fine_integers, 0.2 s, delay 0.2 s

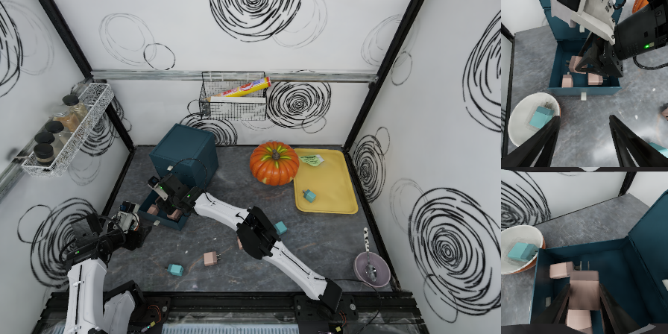R 368 289 87, 37 67 -65, 88 -48 0, 40. L 233 325 136, 71 -24 -66, -33 -94 -1, 68. Camera -122 -52 887, 64 -1 -77, -1 -100 1
36834,28856,8654,-21668,-12757,-10013,3989,23334,32534,13586,27108,-4674,12314,6827

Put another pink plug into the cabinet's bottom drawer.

37008,29071,4842,-21947,-12813,-9535,0,23312,32549,13565,27120,-4689,12297,6920
